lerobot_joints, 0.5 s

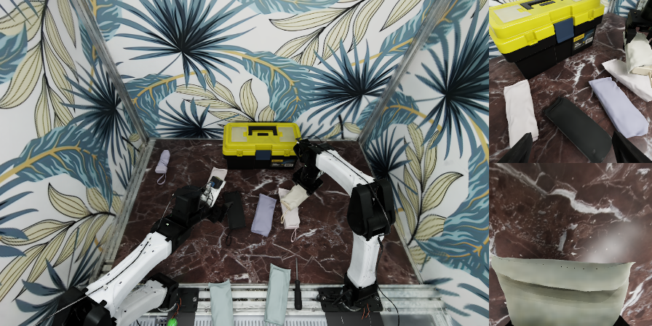R joints 17 116 97 -69 3 66, 381 -197 84, 4 -5 -100, -76 -66 0, 53. L joints -26 58 34 -6 10 6, 290 131 174, 69 -53 -50, -61 -79 0, 78. Camera -110 61 881, 62 -1 -78, 0 -100 1
{"right_j1.pos": 17.1, "right_j2.pos": 115.8, "right_j3.pos": 97.0, "right_j4.pos": -69.0, "right_j5.pos": 3.4, "right_j6.pos": 66.0, "right_grip.pos": 56, "left_j1.pos": -25.9, "left_j2.pos": 57.6, "left_j3.pos": 34.1, "left_j4.pos": -5.8, "left_j5.pos": 9.6, "left_j6.pos": 6.1, "left_grip.pos": 83}

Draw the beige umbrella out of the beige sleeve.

{"right_j1.pos": 28.7, "right_j2.pos": 122.8, "right_j3.pos": 110.8, "right_j4.pos": -77.7, "right_j5.pos": 0.9, "right_j6.pos": 76.0, "right_grip.pos": 13, "left_j1.pos": -49.8, "left_j2.pos": 65.8, "left_j3.pos": 34.2, "left_j4.pos": 0.3, "left_j5.pos": -4.9, "left_j6.pos": -2.1, "left_grip.pos": 83}
